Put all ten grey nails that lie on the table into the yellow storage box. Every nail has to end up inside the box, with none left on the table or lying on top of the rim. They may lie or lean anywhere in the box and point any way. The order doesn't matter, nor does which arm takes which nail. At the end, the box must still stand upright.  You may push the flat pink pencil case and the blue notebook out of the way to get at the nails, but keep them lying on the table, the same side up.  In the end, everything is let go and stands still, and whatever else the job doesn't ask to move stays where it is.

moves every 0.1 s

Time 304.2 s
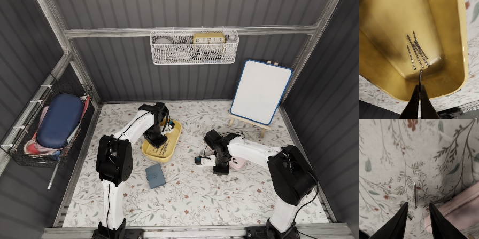C552 R542717343499600504514497599040 L468707369498600498571500430002

R502521492495498500500 L497532518501497498498
R503519490495499499500 L499522513501498498498
R504516490495499499500 L498517507
R504512490495499499500 L497510502
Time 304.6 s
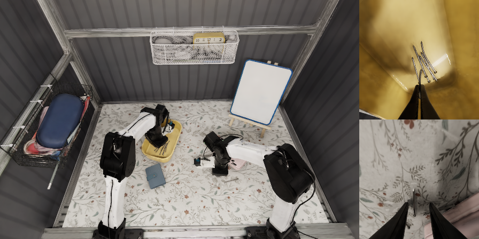C552 R541721343498600505514496599040 L468715374499600501572501431002

R504509489494499498500 L497505499
R505508489494499498500 L497502497
R505507488493499498500 L497502496498499499498
R505506488494499498500 L497502495497499499498
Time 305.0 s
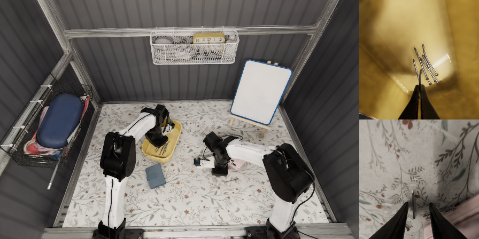C552 R541721344498600505514496599040 L468715374499600502572502431002

R506506488494499498500 L496502494497499499498
R506506488494499498500 L497501495497499499498
R506505489495499498500 L498501495
R506504490495499498500 L499500496
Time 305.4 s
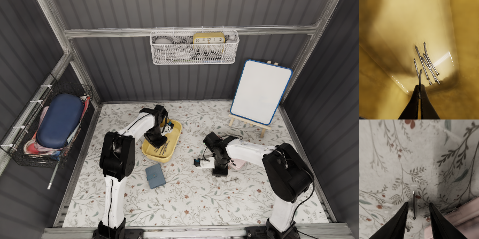C552 R541722343497600504513497599040 L467716374500600500573500432002

R506504490495500498500 L500499496
R505504490495500498500 L500499497
R505504492496500497500 L500499499
R505504493497500497500
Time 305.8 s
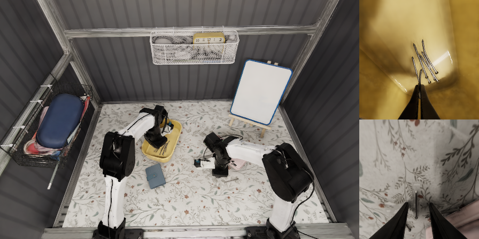C552 R541722342497600501513499599040 L467716373500600499573499432002

R504504495498500498500
R504503495
R503503496
R503503496
R503503496
R503503496
R503503496
R503503496
R504503496
R503503496
R503503496
R503503496
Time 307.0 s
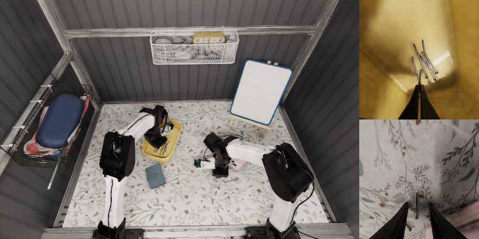C552 R541722342497600501513499599040 L467716373500600499573499432002

R504503496
R504503496
R503506496 L500500500500500500523
R503509496 L500499500500500500523
R503509496 L498493499500499500516
